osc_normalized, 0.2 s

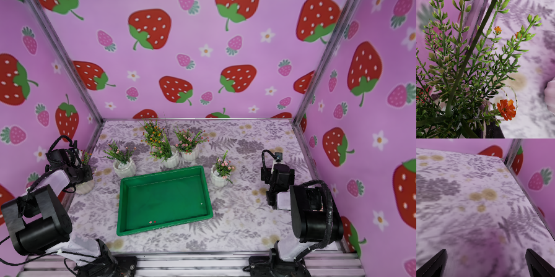R 380 -372 63, 83 -29 -47, -22 -96 20, 91. L 344 481 82, 53 17 -83, 30 -95 0, 9. Camera -122 -57 887, 64 0 -77, 0 -100 0

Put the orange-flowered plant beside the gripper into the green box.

[-0.011, 0.001, 0.131, 0.001, 0.013, 0.000, -1.00, 0.001, 0.000, 0.086, 0.000, 0.000, 0.000, 1.00]
